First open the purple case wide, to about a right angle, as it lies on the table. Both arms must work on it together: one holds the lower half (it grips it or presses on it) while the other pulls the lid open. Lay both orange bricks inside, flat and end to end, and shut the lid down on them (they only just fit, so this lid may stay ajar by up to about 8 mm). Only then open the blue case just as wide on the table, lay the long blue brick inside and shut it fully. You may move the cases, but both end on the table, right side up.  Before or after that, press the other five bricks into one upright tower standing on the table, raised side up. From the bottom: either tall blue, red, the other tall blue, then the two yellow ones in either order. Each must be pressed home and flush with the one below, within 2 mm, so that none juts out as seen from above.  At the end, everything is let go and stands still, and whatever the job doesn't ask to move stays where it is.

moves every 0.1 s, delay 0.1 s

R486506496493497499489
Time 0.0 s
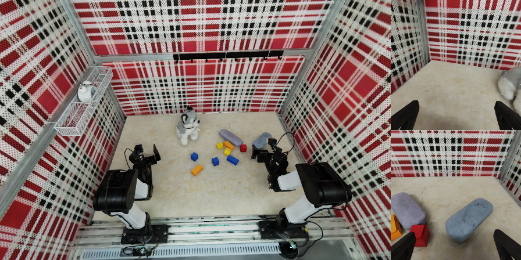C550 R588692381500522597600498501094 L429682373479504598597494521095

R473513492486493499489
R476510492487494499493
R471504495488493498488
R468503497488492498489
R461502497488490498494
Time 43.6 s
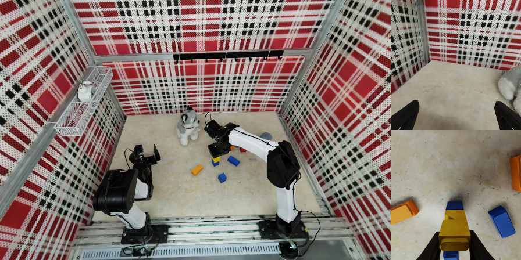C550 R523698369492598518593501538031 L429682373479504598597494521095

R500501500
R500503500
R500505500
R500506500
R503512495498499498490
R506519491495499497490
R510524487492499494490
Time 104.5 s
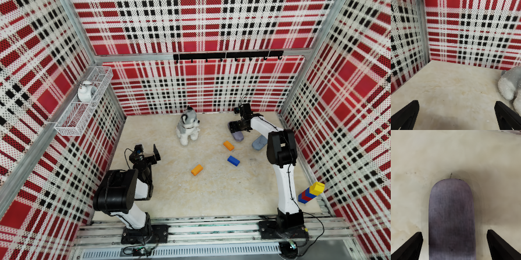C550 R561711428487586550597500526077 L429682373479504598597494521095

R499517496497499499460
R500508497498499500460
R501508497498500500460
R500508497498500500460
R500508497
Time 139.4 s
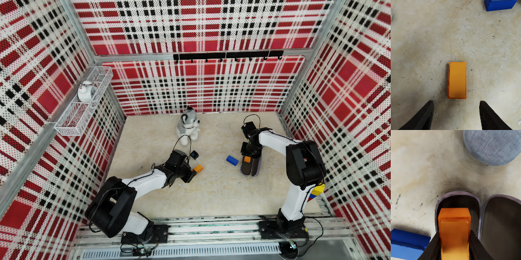C550 R571711374506599516594500465030 L491705351546576545570500429058

R497512500
R497511500
R497510500499499500500
R497508500
R497506500
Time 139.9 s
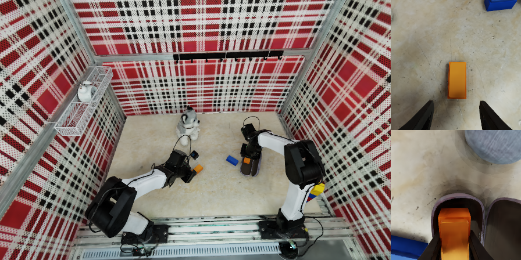C550 R571714374506599516594500465030 L491705351546576545570500429058

R498504500499499501514
R498504500499499501511
R498504500499499501507
R497504499
R497503499
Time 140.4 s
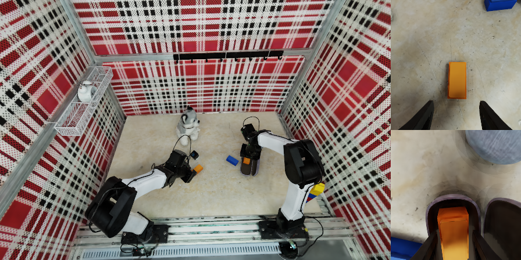C550 R571714374506599516594500465040 L491705351546576545570500429058

R497503499
R498503499
R498502499
R499502499
R499501499
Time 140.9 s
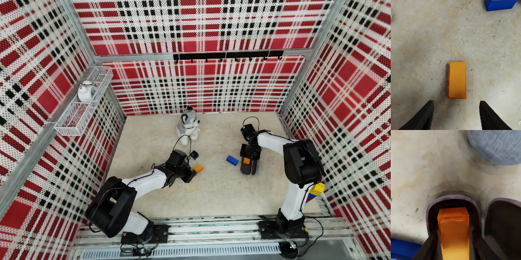C550 R570715374506599516594500466040 L491705351546576545570500429058

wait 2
L506506505500501500500
L511513509500503499500
L511513509
L514512511
L516505513503502497500
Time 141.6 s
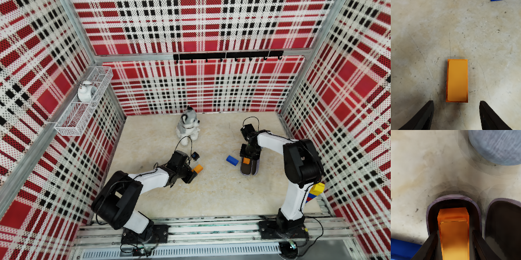C550 R570715374506599516594500466040 L491710351545578543570499429058

L516504513503502497500
L516503513503502498500
L515500513504501497500
L515500513504501497500
L512500511503500498500
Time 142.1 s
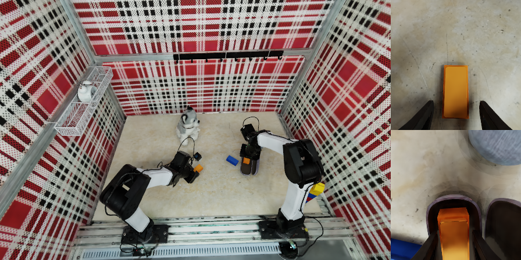C550 R570715374506599516594500466040 L494714353546578543569499428058

L511501511
L511501512
L511501511
L510500510502500498495
L509499509502500498495
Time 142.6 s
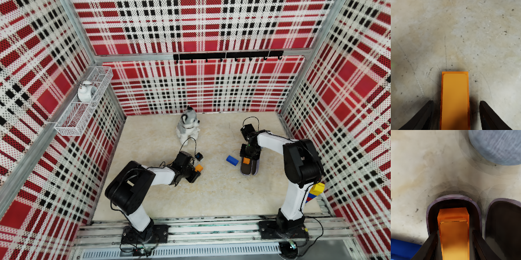C550 R570715375506599516594500466040 L496717355546578543569500427057

L508498509502500498490
L508497508502500498491
L507497507501500498495
L507497506
L507497506
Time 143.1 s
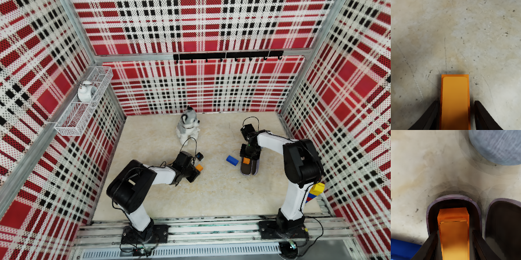C550 R570715375506599516594500466040 L497717356546577544569500427045

L505498505
L504499502500500499495
L502499500500500499495
L501500499500500500490
L500500500500500500490
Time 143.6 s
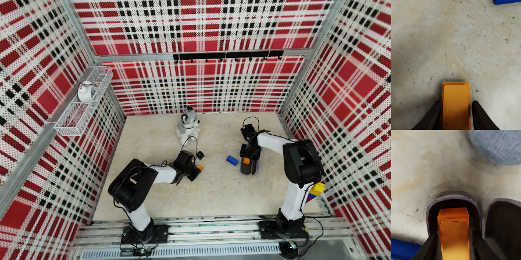C550 R570715375506599516594500466040 L498716357547577544569500427039

L500500500500500500490
L500500500500500500490
L500500500500500500490
L500500500500500500490
L500500500500500500490
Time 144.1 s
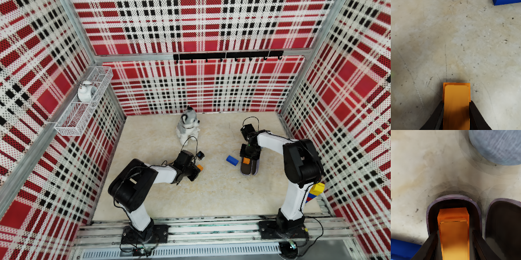C550 R570715375506599516594500466040 L498716357547576544569500427029

L500500500500500500495
L500500500500500500495
L500500500500500500495
L500500500500500500505
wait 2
R501487495498500499500 L497492496497499502500
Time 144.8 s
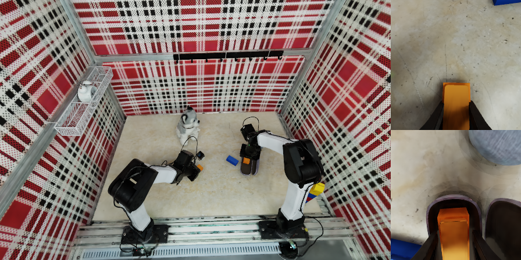C550 R570715375506599516594500466040 L498716357547576544569500427029

R502475490496500499500 L495483492495499504500
R504463490496500498500 L505476495495494505500
R505454494 L515470499497489505500
R508448496501499498495 L527479501497485505500
R512446496503499499495 L529492501495483507500
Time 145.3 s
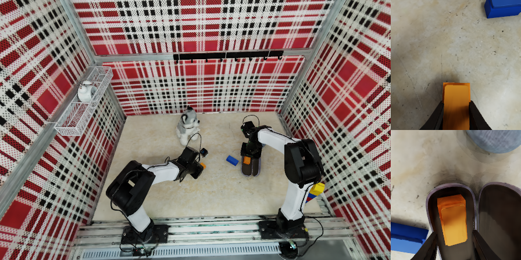C550 R570709372505600508594498466039 L504709357544578544571499430029

R512453495503499499492 L519504500494484507500
R521460492502498499490 L516512499494483509500
R528466489501496499490 L517511498495483509500
R530469489501496499490 L521506500496484508500
R534471490502495500490 L526502500498485506500
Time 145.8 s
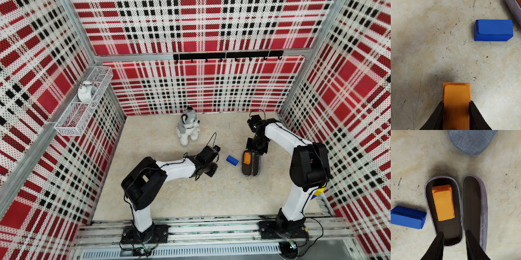C550 R576698369504600505594498467023 L519707358535582545580499440029

R536475490503495500490 L525503501499484506500
R538479491503494500491 L524504501499484507500
R540487487502495500493 L525505500500484507500
R539495482500494500495 L525504501501484507500
R540502479498494500500 L525504501502484507500
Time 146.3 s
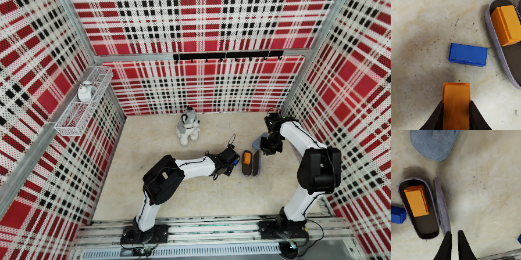C550 R590693366501600503595500468005 L537706358527583549588500452030

R534504481499495500496 L526502502503485506500
R529505485500496500500 L525501502504486506500
R523504488502497499500 L522501502504486505500
R517501493504497498500 L512502502503488505500
R511497498505497498500 L506500502503491505500
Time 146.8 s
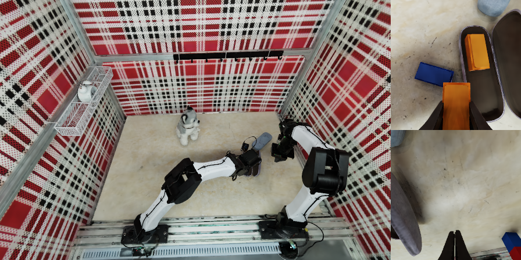C550 R603699359498600495595500469000 L556705359522580555593499463030

R506492501505497497505 L502499503503493504500
R505490503506498497500 L503497504503494503500
R505490502505499497500 L503497503503495503500
R504490502505499497500 L502499502503496503500
R504490502505499497500 L499502501502496504500
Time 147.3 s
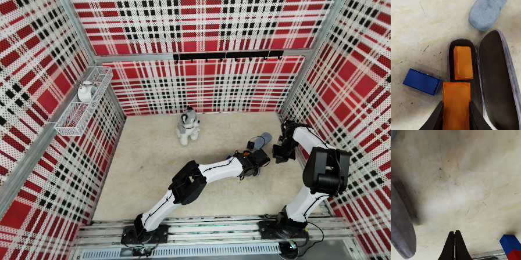C550 R604700359498600495595501470000 L562701360522578558595497469030

R504491501505499497500 L497503501502497504500
R504495500503500498500 L497503502502497504500
R503500499 L498503502502497504500
R502503499 L499502502502497504500
R501503499 L497503502502497504500
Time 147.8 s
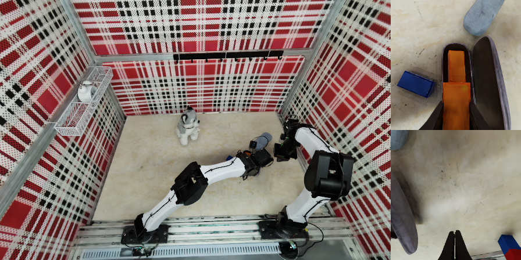C550 R604697359498600500596502471000 L566700360523577560595495470030

R501502499 L493505501502498505500
R501502500 L491506501501498506500
L491507502501498506500
L491506502501498506500
L491506502502498506500
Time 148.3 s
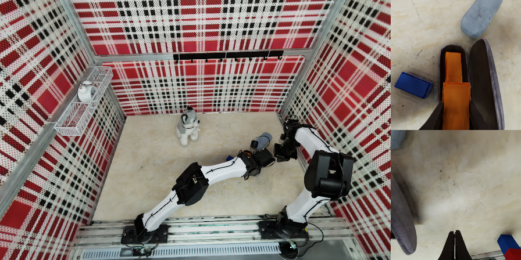C550 R605697359499600500596501471000 L566700360523577560595495471030

L492506501501498505500
L494504501501499503500
L497502500
hold
hold
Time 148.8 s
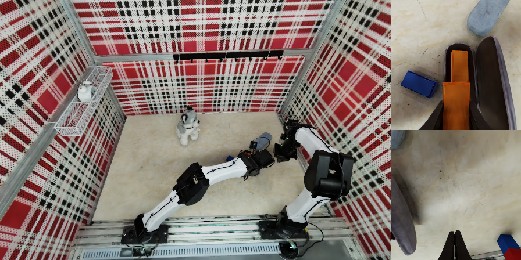C550 R605697359499600500596501471000 L565701360518577561596499472030

hold
hold
hold
L500507496500497500500
L501513492500493500500
L503517493500494499500
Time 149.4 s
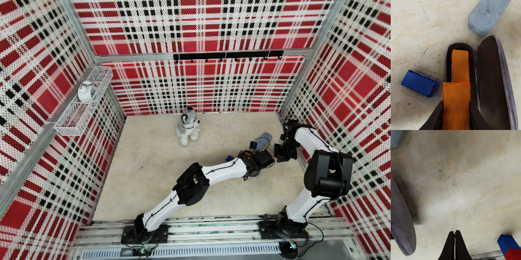C550 R605697359499600499596501471000 L565701360517577562597499474030

L503521496500496499500
L501521501
L499520504
L498519505500498500500
L498518505
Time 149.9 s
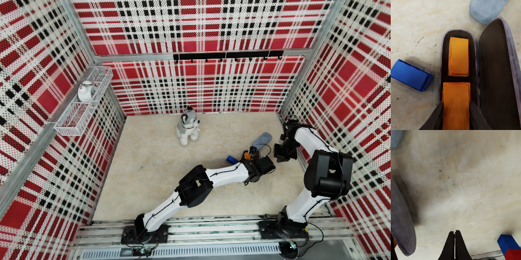C550 R605697359499600499596501471000 L565708357516577562597500476030

L498512505
L499509507
L500507510
L501507511
L501507510
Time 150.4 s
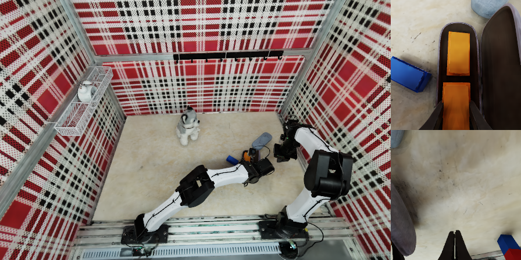C550 R605697359499600499596501471000 L565712357515577562597500476030

L502504510
L501507509
L500508508
L499509507
L499508506
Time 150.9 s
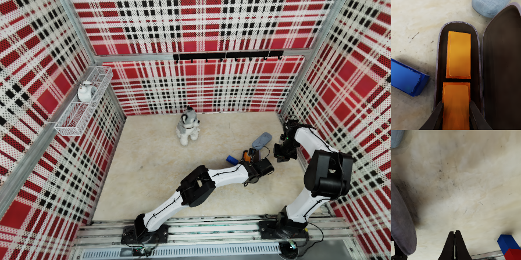C550 R605697359499600499596501471000 L566713358515577562597500477030

L498507506
L498507505
L497508505499499501514
L497508505499499501510
L497507505499499501506
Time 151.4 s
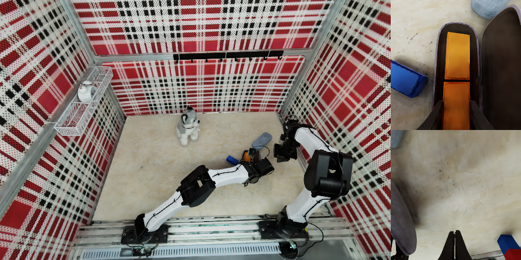C550 R605697359499600499596501471000 L566713359516576562597499477037

L497505505
L496505504
L497504503
L497504502
L497504501
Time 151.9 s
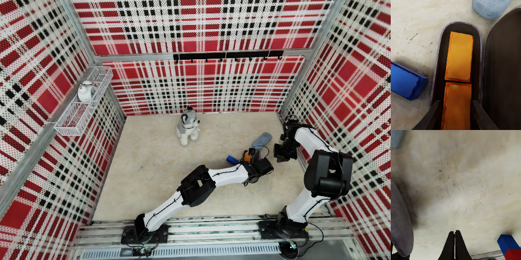C550 R605697359499600499596501471000 L566714360516576563597498477040

L497504500
L497504500
L497504500
L497504500
L497504500
L497504500
L497503500
L497504500
L497504500
L498503500500500501495
L498503500500500501495
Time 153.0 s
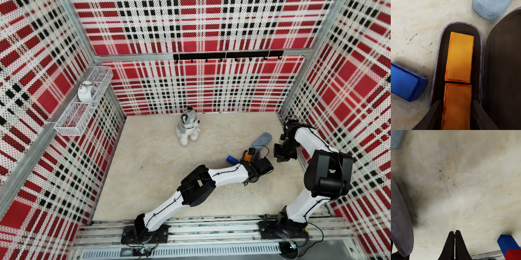C550 R605697359499600499596501471000 L566714360516577562597498477039

L498502500500500501490
L501498498501501500490
L503496497501501499490
L503496497501501499490
L503496497501501499495
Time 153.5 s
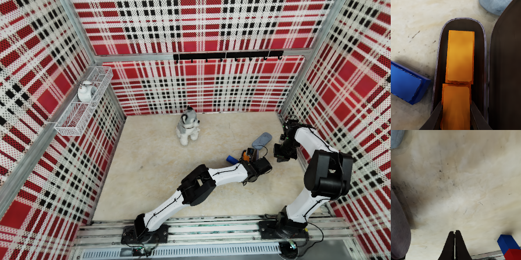C550 R605697359499600499596501471000 L564716361514577562598500478030

L503496497501501499495
L503496496501501499495
L503496496500501499505
L503496497
L503496497
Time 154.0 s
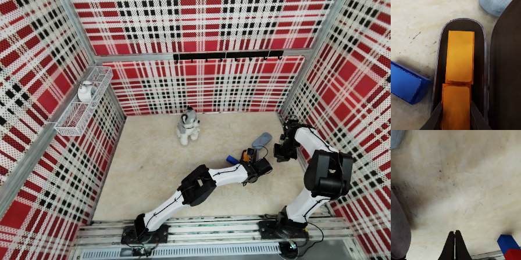C550 R605697359499600499596501471000 L564716361513576563598501479029

L503496497
L503496497
L503496497
L503496497
L502496497
L502496498
L501496499
L501496499
L501496499
L501496499
L500496500
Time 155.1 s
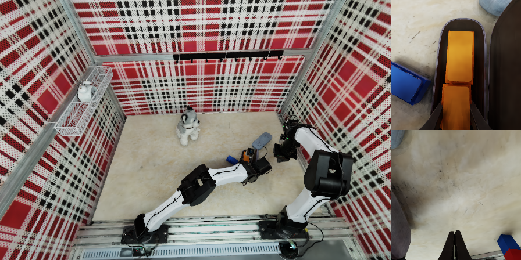C550 R605697359499600499596501471000 L564716361514577562598500478029

L501496500
L501496500
L501497500
L501497500
L501497500
L501497500
L501497500
L501497500
L501497501
L501497501
L500495501
L499492502
L498491504
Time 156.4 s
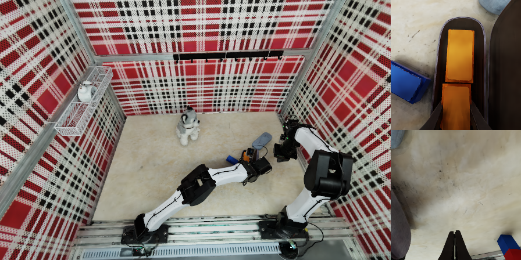C550 R605697359499600499596501471000 L564716360514578561598500478029

L499490507
L500491508
L500492508
L502494507502499497500
L503496507502499497500
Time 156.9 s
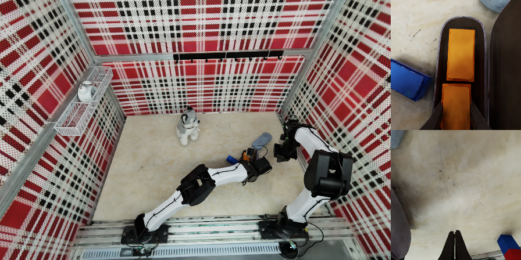C550 R605697359499600499596501471000 L564716360513578561597501477029

L502498507502499497500
L502500507502499497500
L502501507502499497500
L502501507502499497500
L501501507502499498500
L501501508502499498500
